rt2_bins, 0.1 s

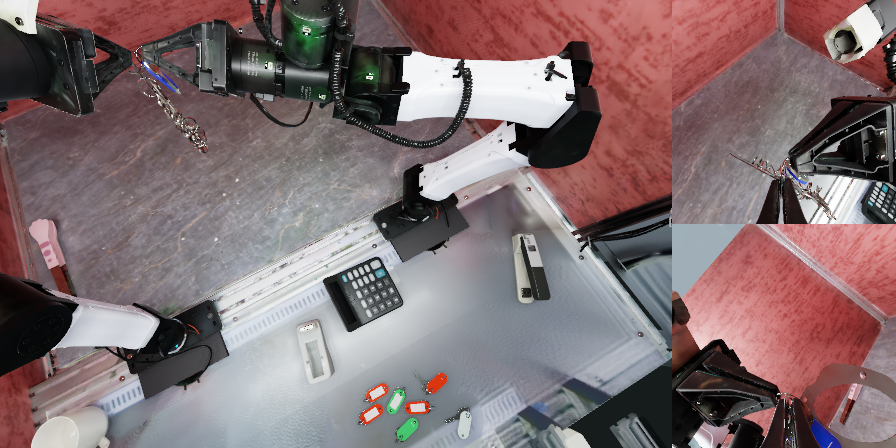R 206 18 443, 51 85 14, 55 -20 -81, 2. L 202 55 459, 49 -57 -66, -76 -65 0, 2. Camera -142 -30 714, 27 -12 -95, -47 -88 -2

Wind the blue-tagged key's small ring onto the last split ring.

0 128 128 128 128 128 128 255 128 128 128 128 128 128 255
